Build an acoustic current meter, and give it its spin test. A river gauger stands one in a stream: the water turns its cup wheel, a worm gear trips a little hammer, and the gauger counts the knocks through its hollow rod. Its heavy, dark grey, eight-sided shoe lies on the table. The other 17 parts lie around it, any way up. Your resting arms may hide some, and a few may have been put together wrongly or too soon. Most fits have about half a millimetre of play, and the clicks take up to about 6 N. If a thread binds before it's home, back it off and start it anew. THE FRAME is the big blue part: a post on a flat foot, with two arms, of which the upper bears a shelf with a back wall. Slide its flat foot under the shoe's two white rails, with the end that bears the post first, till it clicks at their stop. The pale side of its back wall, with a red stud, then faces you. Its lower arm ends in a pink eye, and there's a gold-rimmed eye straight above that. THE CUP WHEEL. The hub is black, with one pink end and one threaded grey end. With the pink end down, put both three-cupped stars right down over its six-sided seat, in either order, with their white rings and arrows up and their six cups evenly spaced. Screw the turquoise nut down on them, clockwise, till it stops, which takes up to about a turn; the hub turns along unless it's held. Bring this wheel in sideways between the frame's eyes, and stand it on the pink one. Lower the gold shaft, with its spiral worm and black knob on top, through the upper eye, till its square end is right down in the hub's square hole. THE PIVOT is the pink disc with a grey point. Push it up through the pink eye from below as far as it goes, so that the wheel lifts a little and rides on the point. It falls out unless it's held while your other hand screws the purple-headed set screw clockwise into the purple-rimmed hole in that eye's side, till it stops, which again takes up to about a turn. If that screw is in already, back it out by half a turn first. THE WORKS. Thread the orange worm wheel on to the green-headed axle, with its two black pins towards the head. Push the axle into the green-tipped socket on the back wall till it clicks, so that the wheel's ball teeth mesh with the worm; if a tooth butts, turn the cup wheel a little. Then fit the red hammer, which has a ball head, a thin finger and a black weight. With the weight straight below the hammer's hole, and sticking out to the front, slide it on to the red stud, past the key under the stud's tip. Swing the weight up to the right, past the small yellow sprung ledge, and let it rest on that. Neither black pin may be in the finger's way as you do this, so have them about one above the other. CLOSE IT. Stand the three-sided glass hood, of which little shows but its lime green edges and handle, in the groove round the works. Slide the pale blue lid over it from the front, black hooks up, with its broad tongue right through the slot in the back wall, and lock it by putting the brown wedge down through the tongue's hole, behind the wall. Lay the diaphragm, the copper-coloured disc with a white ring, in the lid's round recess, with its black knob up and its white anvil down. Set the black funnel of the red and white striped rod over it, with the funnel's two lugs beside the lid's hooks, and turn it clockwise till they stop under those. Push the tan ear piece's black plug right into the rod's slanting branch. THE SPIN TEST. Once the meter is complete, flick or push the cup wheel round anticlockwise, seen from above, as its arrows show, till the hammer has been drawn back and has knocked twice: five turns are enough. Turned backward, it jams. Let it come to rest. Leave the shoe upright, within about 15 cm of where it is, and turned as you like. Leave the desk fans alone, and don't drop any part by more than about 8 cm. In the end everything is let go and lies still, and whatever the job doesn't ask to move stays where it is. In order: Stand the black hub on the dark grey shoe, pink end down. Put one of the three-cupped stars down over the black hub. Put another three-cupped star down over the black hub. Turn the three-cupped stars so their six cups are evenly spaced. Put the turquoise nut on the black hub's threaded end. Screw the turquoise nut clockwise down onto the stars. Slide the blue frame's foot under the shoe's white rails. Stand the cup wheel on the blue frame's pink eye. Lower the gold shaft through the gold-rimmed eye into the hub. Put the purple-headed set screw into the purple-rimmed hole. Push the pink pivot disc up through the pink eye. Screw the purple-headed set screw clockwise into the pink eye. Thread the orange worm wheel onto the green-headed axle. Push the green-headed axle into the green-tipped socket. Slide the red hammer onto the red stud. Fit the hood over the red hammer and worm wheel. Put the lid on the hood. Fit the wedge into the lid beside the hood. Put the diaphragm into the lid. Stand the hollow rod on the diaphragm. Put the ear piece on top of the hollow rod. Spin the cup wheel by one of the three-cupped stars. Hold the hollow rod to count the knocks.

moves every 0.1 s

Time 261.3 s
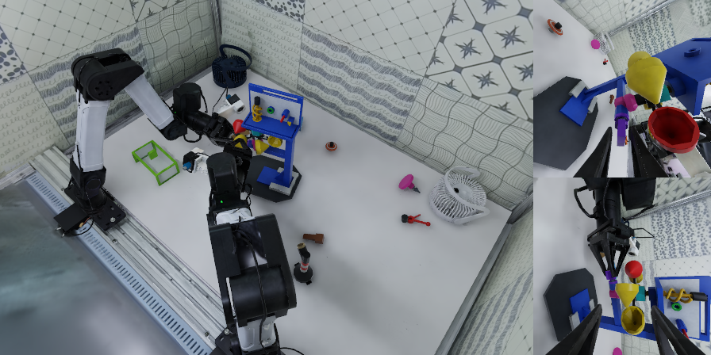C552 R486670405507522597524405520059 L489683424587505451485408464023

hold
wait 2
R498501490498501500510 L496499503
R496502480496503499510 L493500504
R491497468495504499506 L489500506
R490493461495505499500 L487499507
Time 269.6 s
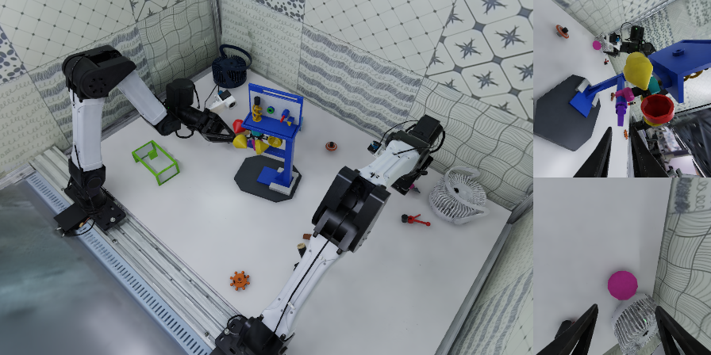C552 R601699408536585537560448560069 L483682427587505451485408463023

R504506508503500498500
R504513510503500498500
R503520509
R502526508
R500525505
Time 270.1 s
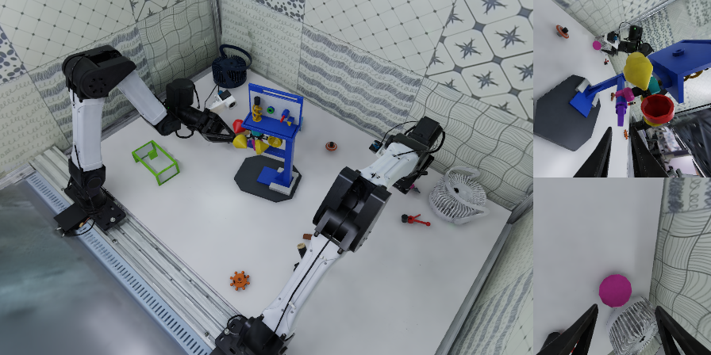C552 R603701410538583540560445558069 L483682427587505451485408463023

R501520504
R501513505
R502511506
R503511506
R502512504499499500500
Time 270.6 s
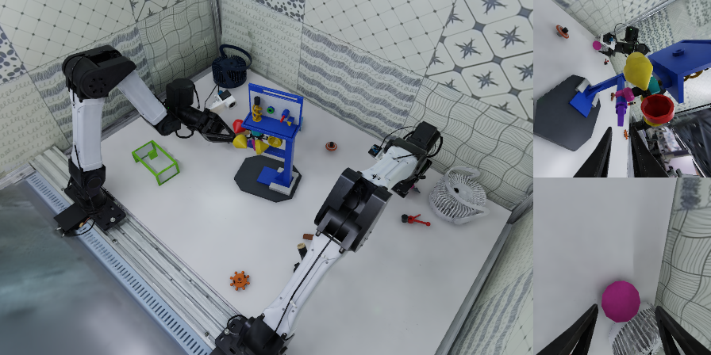C552 R604705411538584539560446558069 L483682427587505451485408463023

R502512502
R501510501
R500509500
R500507501
R499507501
R499507501
R499508501
R500507501
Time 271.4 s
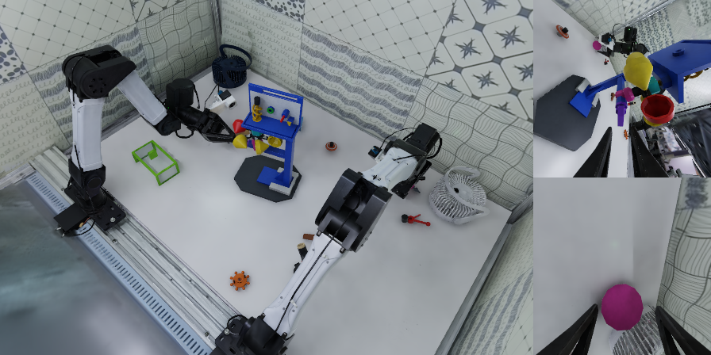C552 R604707411537584539560446559069 L483682427587505451485408463023

R500505500
hold
hold
R500498501
hold
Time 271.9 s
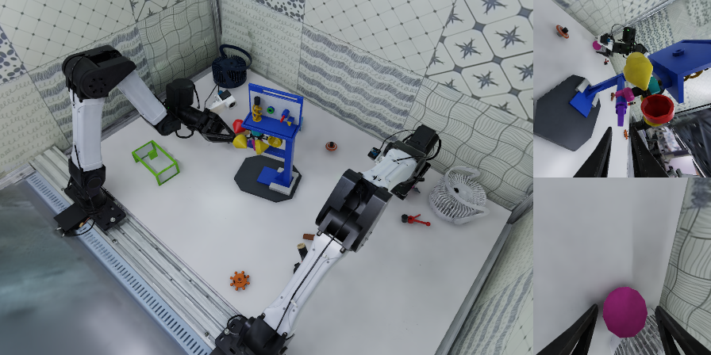C552 R604709411537584539560446559069 L483682427587505451485408463023

R500499500500500501460
R500499500500500501460
R500499500500500501460
R499500500499500501460
R498502499499500501460
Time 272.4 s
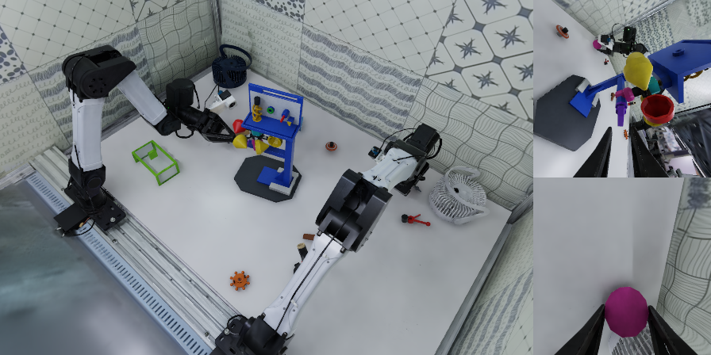C552 R604708411537584539560446559050 L483682427587505451485408463023

R498502499499500501460
R499502499
R499501499
hold
hold
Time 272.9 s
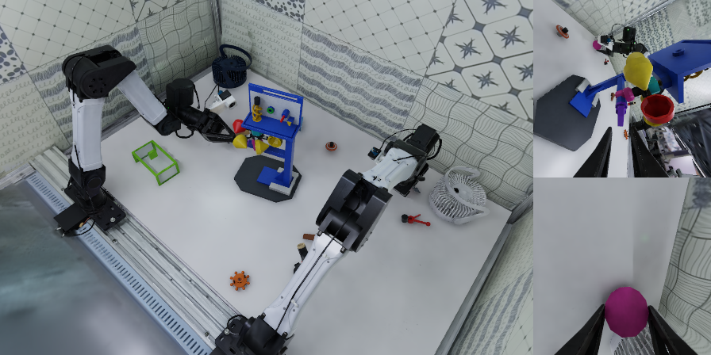C552 R604708411537585538560447560050 L483682427587505451485408463023

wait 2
R500495499
R499492498500500501490
R495483497500502500490
R492474496500503499490
R482470490501507498490
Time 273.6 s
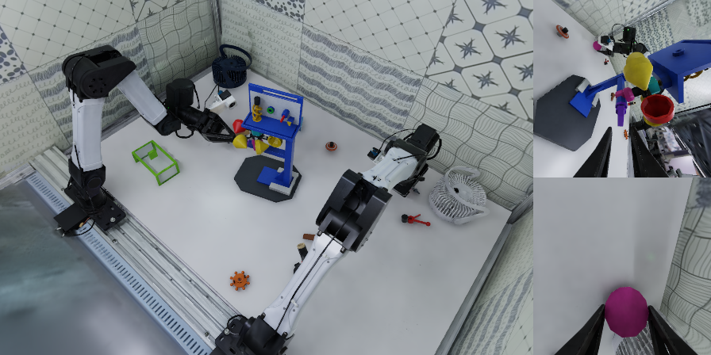C552 R603708410536586536561449560050 L483682427587505451485408463023

R470466484503510498490
R473465487504509497490
R475466490505510496490
R478472489506511495490
R470480479503512497490
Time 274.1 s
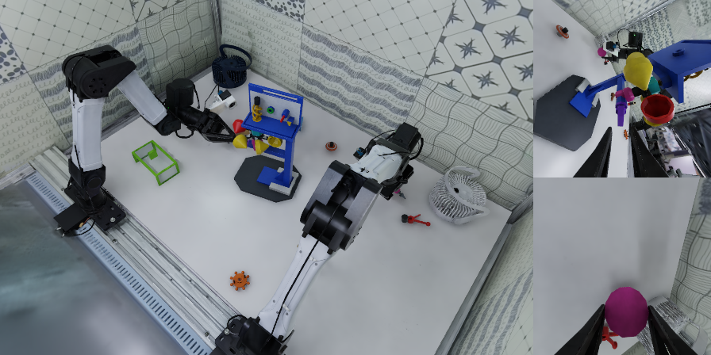C552 R589705403536588531567452556050 L483682427587505451485408463023

R478481485503510497490
R478478488504510496490
R477478486504511496490
R468481478503512498490
R476480484503510497490
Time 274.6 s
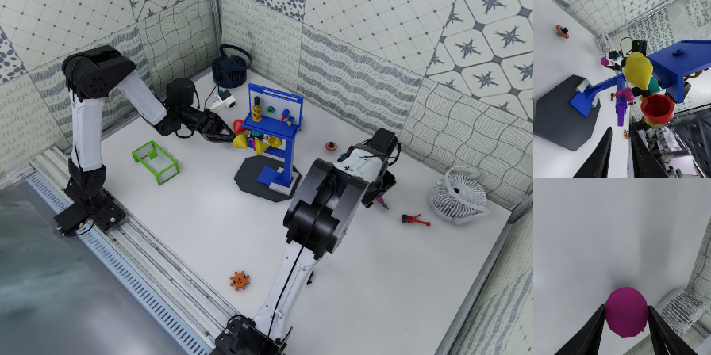C552 R577704396538589526573454551050 L483682427587505451485408463023

R477480484503510497490
R475483481502511498490
R468487474501511499490
R473487478501510499490
R473487477501510498490
